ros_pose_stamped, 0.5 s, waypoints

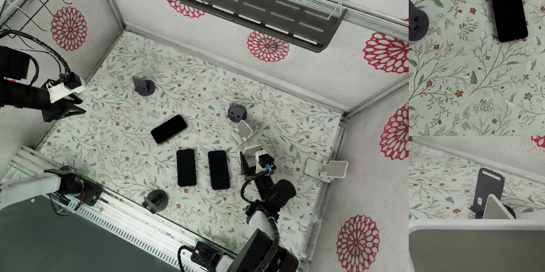R 386 -248 119, 74 64 -21, 66 -76 -1, 65. L 251 295 273, 38 -32 -86, -66 -75 -1, 31. Camera 161 -170 853, 27 13 -95, 43 -90 0
right_pose: {position: {x: 0.3856, y: -0.2483, z: 0.1190}, orientation: {x: -0.730, y: -0.268, z: -0.587, w: 0.225}}
right_gripper: {position: 0.0647}
left_pose: {position: {x: 0.2507, y: 0.2948, z: 0.2728}, orientation: {x: 0.902, y: -0.344, z: 0.246, w: 0.086}}
left_gripper: {position: 0.0314}

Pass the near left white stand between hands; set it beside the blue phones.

right_pose: {position: {x: 0.3827, y: -0.2526, z: 0.0890}, orientation: {x: -0.715, y: -0.289, z: -0.586, w: 0.250}}
right_gripper: {position: 0.0499}
left_gripper: {position: 0.0322}
